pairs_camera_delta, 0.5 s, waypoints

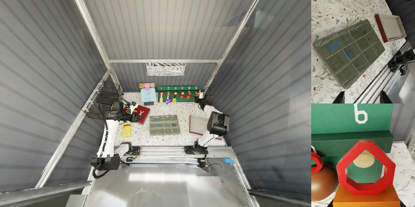R 467 -69 967, 5 -43 90, 100 2 -5, 55. L -123 111 700, 77 13 62, 62 3 -78, 40. Camera 897, -2 -61 -79

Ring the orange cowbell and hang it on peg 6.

R: position x=+1 y=-5 z=+15 rotation rx=-1.5 ry=-0.9 rz=-1.8 grip=-41 | L: grip=-1
